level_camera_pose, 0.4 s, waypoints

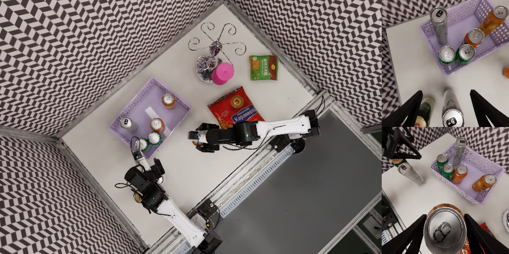R 33 1145 110, -67 75 1, 1 -1 100, 66. L -191 1183 2, -23 83 51, 92 2 39, 84. Camera 1382, 0 99 14, 100 0 0
R508786277433575501501499600066 L452796250477583551592502539084

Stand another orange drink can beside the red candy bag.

R518776270424565500501502600025 L453797257484585550596502528085
